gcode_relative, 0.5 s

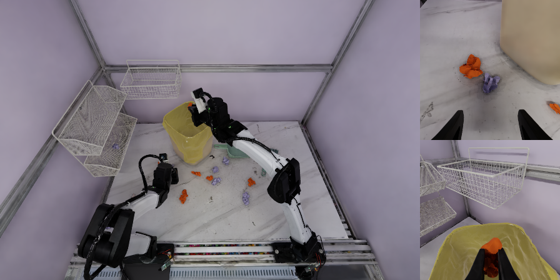R 508 132 343, 75 64 -19, 65 -76 0, 13. L 345 262 76, 79 8 -61, 9 -100 -1, 59. Camera -127 61 904, 63 -1 -78, -1 -100 0

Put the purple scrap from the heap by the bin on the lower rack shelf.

T1 G91 G1 X-0.4 Y-0.1 Z-1.2 A-0.1 B0.6 C-0.5 S43.6
T2 G91 G1 X29.9 Y3.3 Z-33.4 A0.1 B-0.2 C-5.0 S59.8
